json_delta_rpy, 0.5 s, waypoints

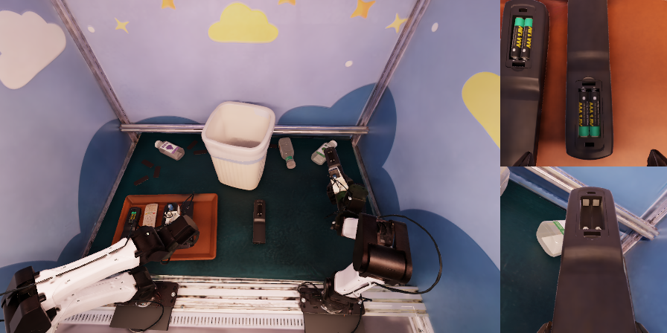R 407 -381 129, 96 -9 -28, 6 -87 49, 48. L 184 218 93, 55 9 -83, 14 -99 -1, 70. Camera -123 -55 895, 61 3 -79, 4 -100 -1

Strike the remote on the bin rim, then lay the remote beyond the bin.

{"right": {"position": {"x": -37.1, "y": -13.8, "z": -49.2}, "rotation": {"roll": 23.5, "pitch": 10.2, "yaw": -2.2}, "grip": 0.04}, "left": {"position": {"x": -0.3, "y": 0.3, "z": -0.3}, "rotation": {"roll": 0.1, "pitch": 0.1, "yaw": 0.1}, "grip": 0.74}}
